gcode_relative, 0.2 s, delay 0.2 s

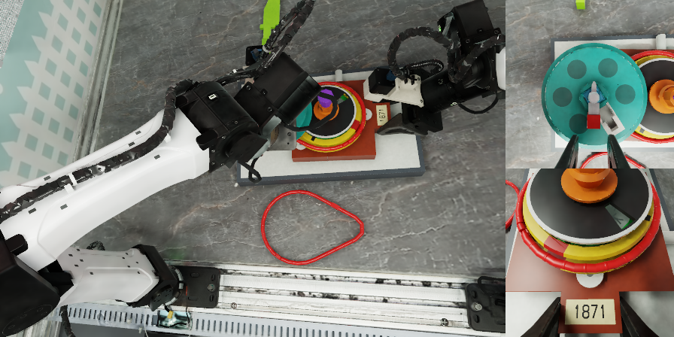R 317 -86 50, -3 71 -71, 100 3 0, 50. L 264 110 138, 47 4 -88, 3 -100 -3, 23. Camera -1 3 712, 31 21 -93, 7 -98 -20

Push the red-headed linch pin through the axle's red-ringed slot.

T1 G91 G1 X0.0 Y0.0 Z0.0 A0.0 B0.0 C0.0 S9.2
T2 G91 G1 X-0.2 Y0.1 Z0.5 A-0.3 B-0.1 C0.0 S23.2
